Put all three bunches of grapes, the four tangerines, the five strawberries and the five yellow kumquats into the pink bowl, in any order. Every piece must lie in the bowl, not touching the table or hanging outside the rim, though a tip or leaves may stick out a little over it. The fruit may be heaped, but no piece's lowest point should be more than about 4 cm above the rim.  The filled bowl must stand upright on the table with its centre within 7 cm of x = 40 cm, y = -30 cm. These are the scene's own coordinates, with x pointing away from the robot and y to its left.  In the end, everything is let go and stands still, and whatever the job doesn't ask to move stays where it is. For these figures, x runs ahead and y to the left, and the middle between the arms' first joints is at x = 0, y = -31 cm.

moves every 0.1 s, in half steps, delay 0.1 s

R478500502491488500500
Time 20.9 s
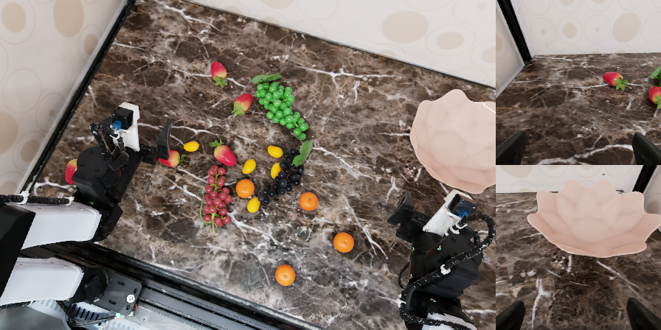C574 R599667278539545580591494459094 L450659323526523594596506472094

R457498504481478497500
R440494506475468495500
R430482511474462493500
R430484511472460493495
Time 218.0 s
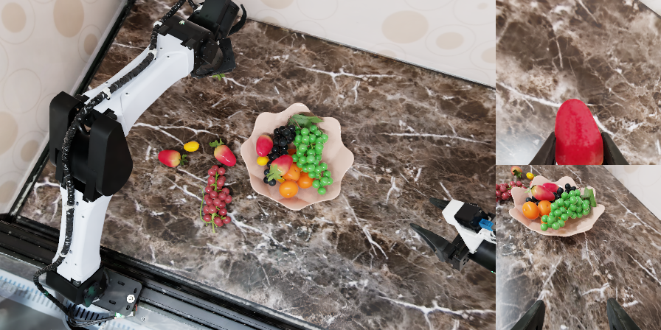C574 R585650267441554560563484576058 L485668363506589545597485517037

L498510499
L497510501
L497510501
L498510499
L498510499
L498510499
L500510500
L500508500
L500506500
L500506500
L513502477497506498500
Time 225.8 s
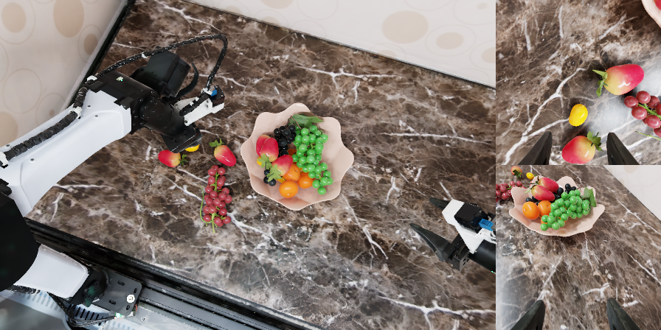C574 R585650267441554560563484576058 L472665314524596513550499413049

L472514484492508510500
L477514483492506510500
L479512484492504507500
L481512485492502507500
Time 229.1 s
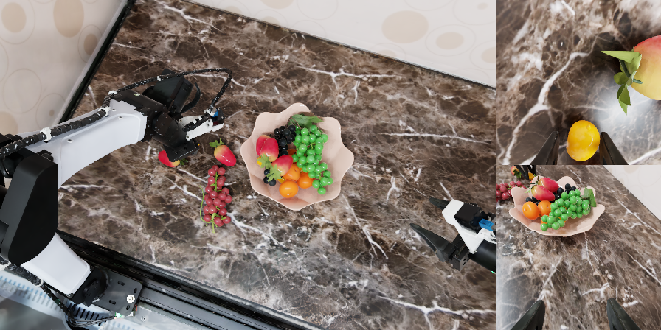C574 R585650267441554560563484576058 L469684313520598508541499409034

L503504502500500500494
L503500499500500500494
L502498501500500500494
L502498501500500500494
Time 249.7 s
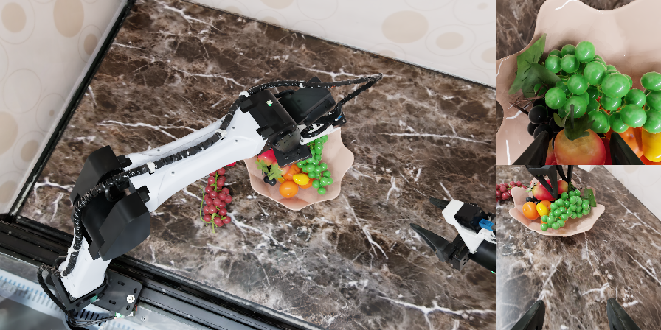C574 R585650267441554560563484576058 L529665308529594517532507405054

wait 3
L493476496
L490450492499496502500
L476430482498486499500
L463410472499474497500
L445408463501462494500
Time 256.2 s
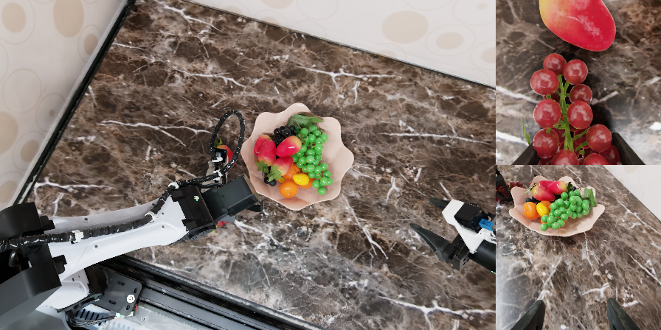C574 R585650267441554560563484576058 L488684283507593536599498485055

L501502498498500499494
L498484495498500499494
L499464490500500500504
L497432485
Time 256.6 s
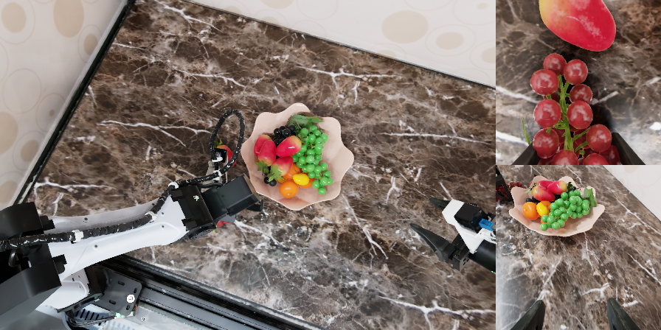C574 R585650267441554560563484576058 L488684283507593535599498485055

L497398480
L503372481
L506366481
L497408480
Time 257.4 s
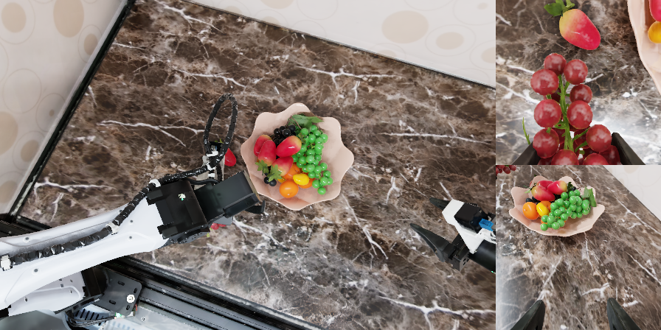C574 R585650267441554560563484576058 L487667280506594533599499485055

L504472497
L507472499505500496500
L508476502505500496500
L502486505
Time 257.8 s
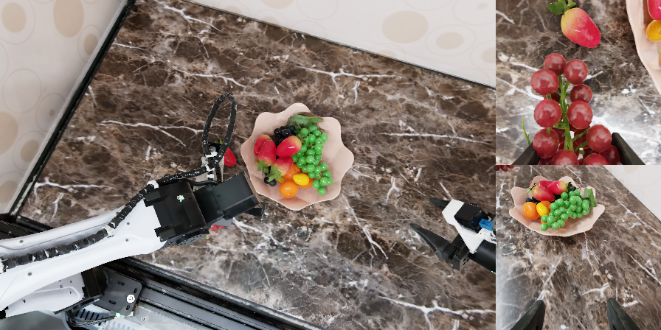C574 R585650267441554560563484576058 L487664279507594533599498485055

L498496503
L496500503
hold
hold
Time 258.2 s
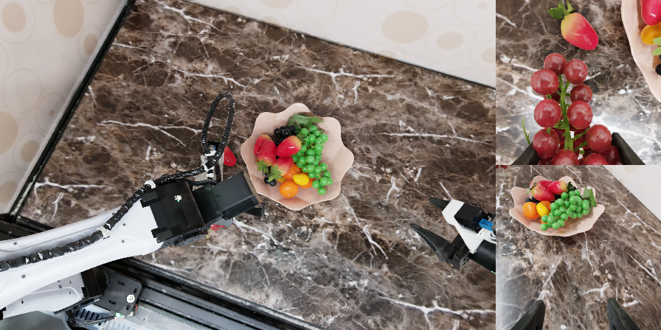C574 R585650267441554560563484576058 L487663279507594534599498485055

hold
hold
L519486511501506498500
L537472520502514497500
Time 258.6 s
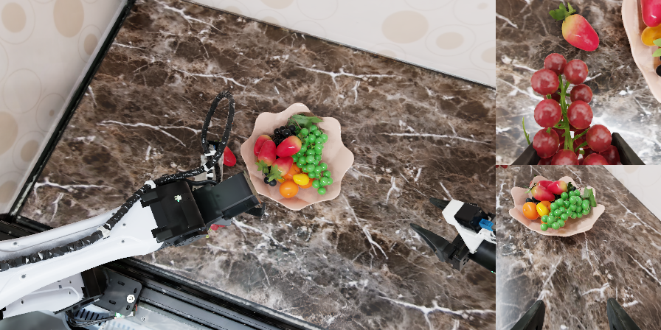C574 R585650267441554560563484576058 L487663279507594535599498485055

L554462530503520495500
L561470534502526497500
L560486531497530501500
L561492534497532501500
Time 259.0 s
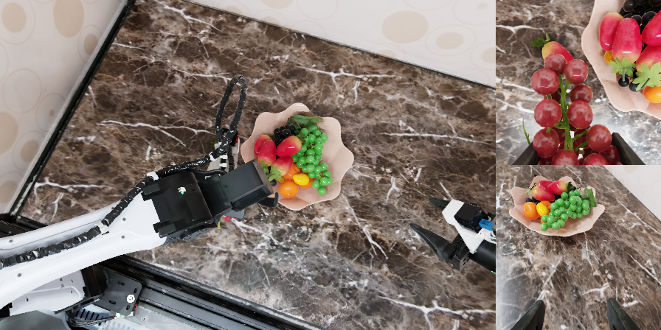C574 R585650267441554560563484576058 L496655284515591538597494477055

L567492535496534500500
L570492534497534498500
L575492534497536496500
L575494534496536495500
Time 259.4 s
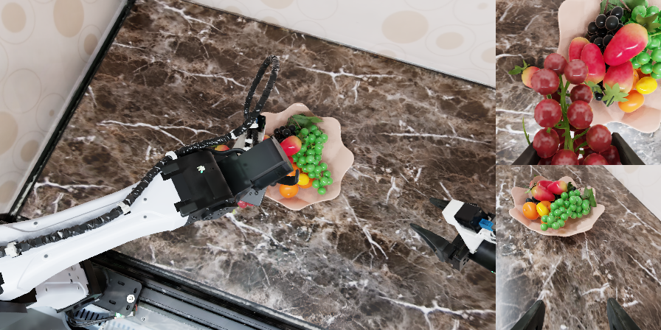C574 R585650267441554560563484576058 L506651289521591537593493464055

L576496535497536494500
L577498538497536494500
L578504536498538495500
L580506537499538493500
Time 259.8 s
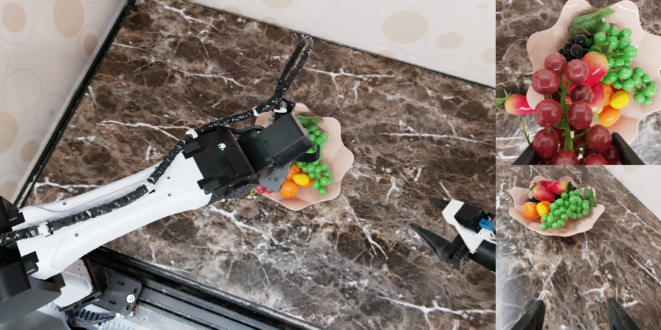C574 R585650267441554560563484576058 L517648295529590534587491451055

L578516536499536493500
L572520535498534492500
L561520529498528492500
L551526524498524492500
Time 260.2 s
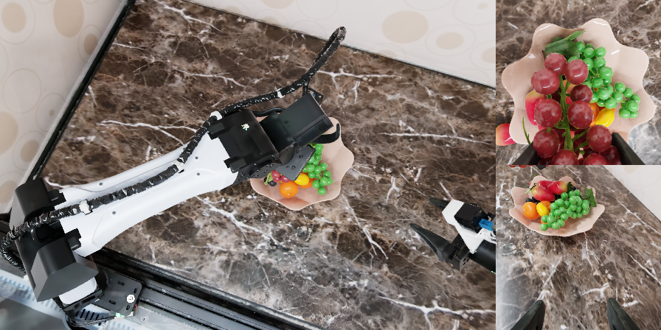C574 R585650267441554560563484576058 L526649300534589529579490439055

L543528517500520491500
L540528518500516491500
L538526519500514491500
L535524519499512490500
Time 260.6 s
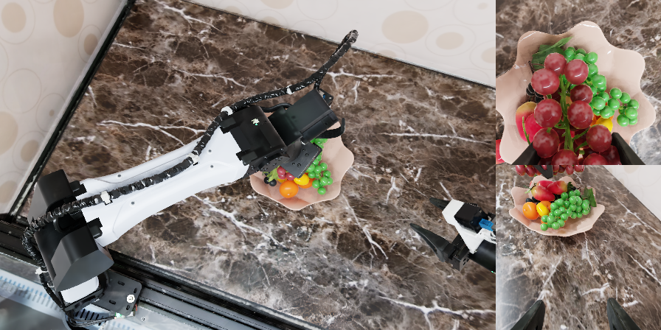C574 R585650267441554560563484576058 L530652301536590526574490434055

L531522517500510488500
L529520518500508488500
L528522516501506489500
L523528513499506493500
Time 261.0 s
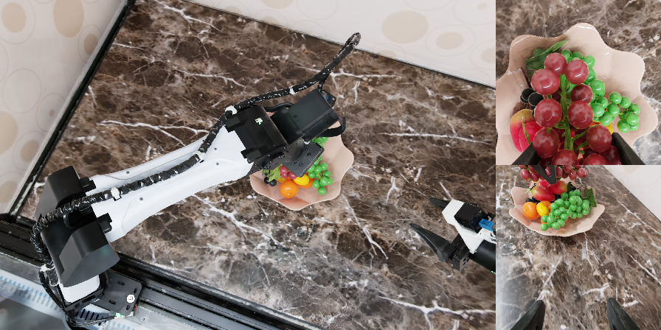C574 R585650267441554560563484576058 L532654302538589526572489432055

L519530511498506495528
L516530509498506495528
L514528508498506495517
L512528507497504496500
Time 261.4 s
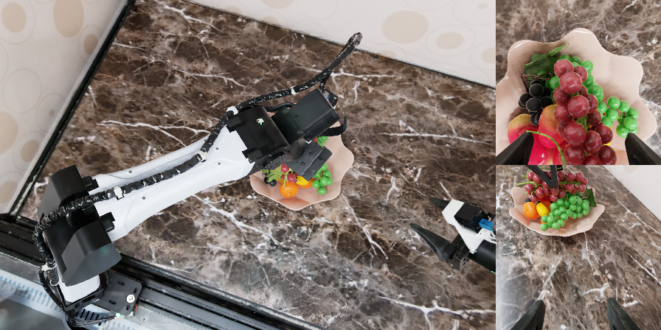C574 R585650267441554560563484576058 L533654303539588526572488432082

L510528506497504496500
L509528505497504498500
L507526504497504498500
L504520505
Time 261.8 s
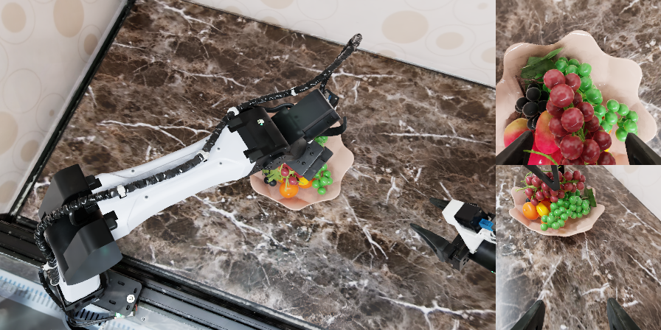C574 R585650267441554560563484576058 L534656304540588526571487431082

L503508502
hold
hold
hold
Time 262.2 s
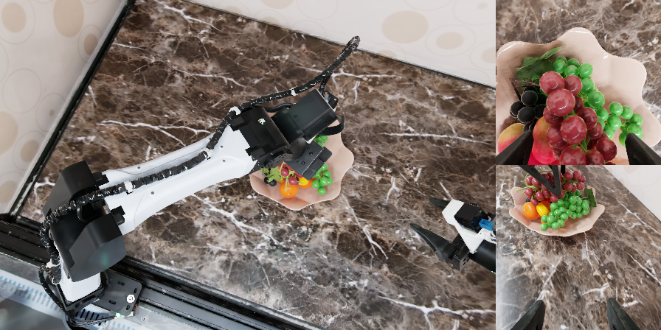C574 R585650267441554560563484576058 L534658304541588524570486430082

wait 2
L496472500500502500500
L491446500500506500500
L477424501502518501500
L464408503504528500500
L446420502506540501500
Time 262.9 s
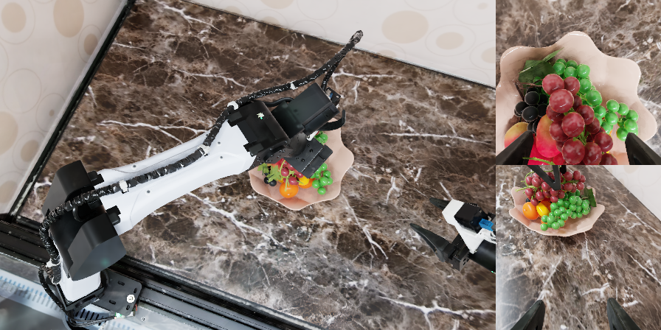C574 R585650267441554560563484576058 L533654305542588522566487426082

L437426497506550501500
L437442495507556499496
L435464489506560501500
L434490484505562503493
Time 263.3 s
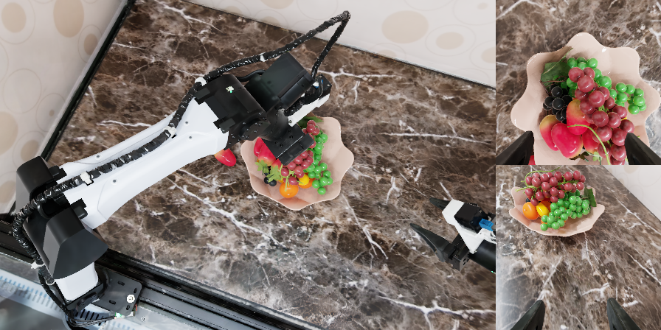C574 R585650267441554560563484576058 L525647308545588517551490415080

L435500480505564503495
L437502481504564500493
L439498482505564498495
L442498481505564498493
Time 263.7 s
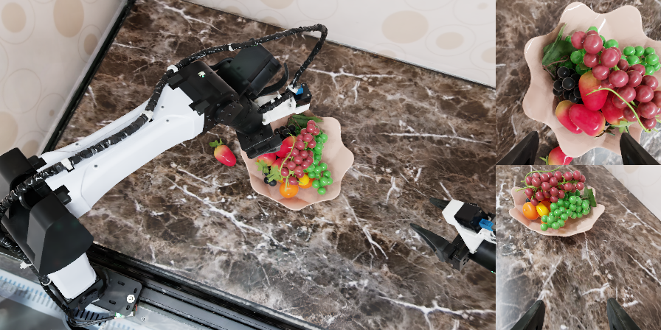C574 R585650267441554560563484576058 L514651309545589505527492404071

L440500480505564498495
L439506478505566498493
L438514475503566499495
L438524475502566501500
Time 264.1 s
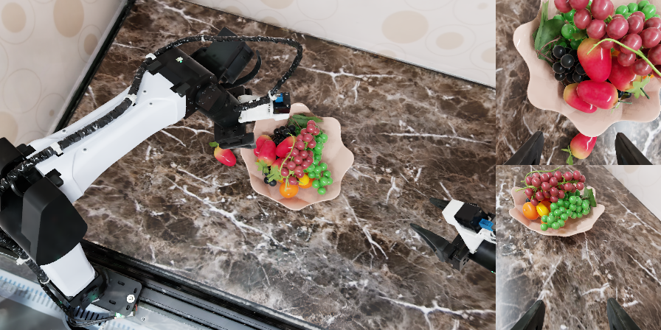C574 R585650267441554560563484576058 L505654311545589497499497400062

L438532475499564502500
L441542474496562503500
L445548472494556503500
L453542469492548502500
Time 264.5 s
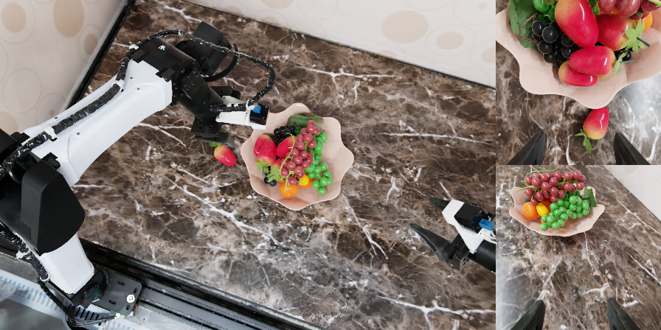C574 R585650267441554560563484576058 L496658313542590489472502404061

L463534468490540501500
L470526467490534501500
L475522468488526500500
L476518469486522501500
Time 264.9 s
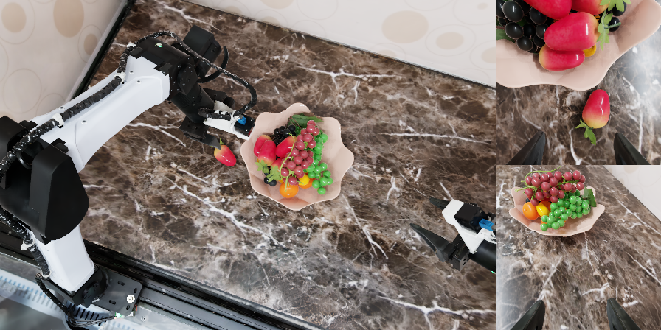C574 R585650267441554560563484576058 L491663313539591484454504411061

L478516470486518501500
L480516471486516501500
L482512471486514501500
L482510470486512501500
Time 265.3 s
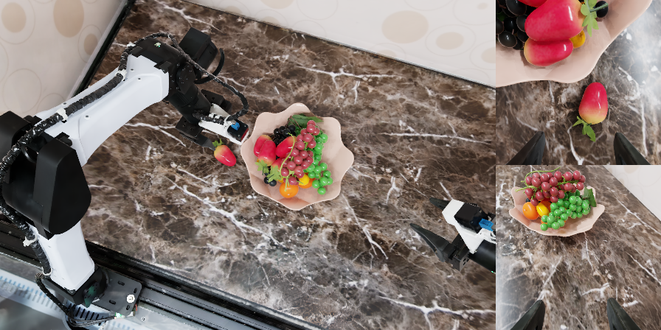C574 R585650267441554560563484576058 L488666313537591481446504416061

L484508471486508501500
L489506471485504503500
L490504469485502503500
L491504470483500502500
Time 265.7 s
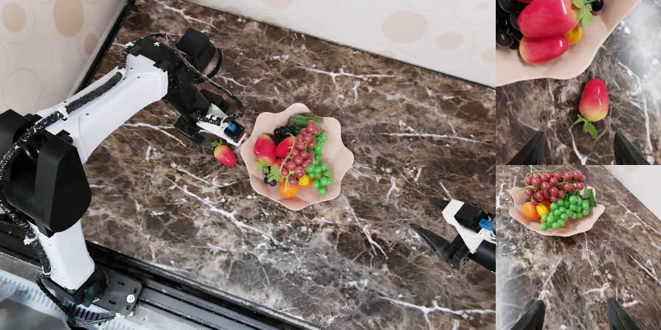C574 R585650267441554560563484576058 L487666313537591481443506418061

L491504470483500502500
L491504470483500502500
L492502473485500503500
L494500478488500500500
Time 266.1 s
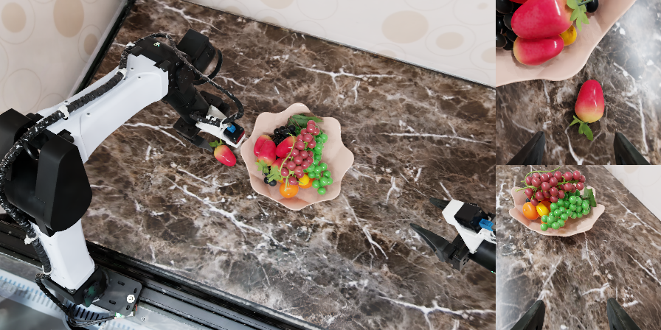C574 R585650267441554560563484576058 L487667312536591478443503418061

L497500485493500501500
L499500493
hold
hold
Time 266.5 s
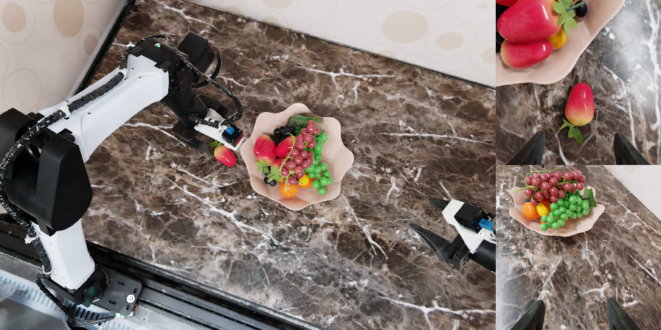C574 R585650267441554560563484576058 L486667309535590474443499418061

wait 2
L504520500501498498500
L510540499501494498500
L514560496501492498500
L521566503502490497500
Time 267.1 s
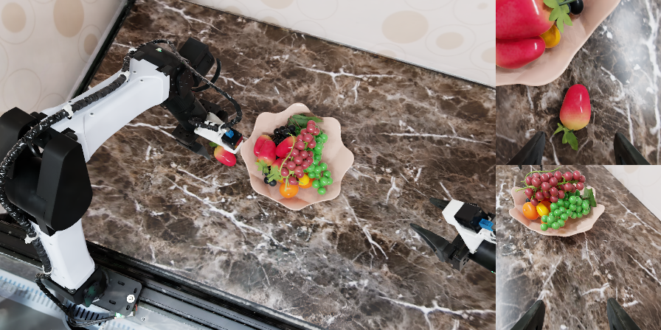C574 R585650267441554560563484576058 L485672307535590472444496417061

L526564507505490496500
L529558509506490494500
L529542509506492494500
L528532511506494494500
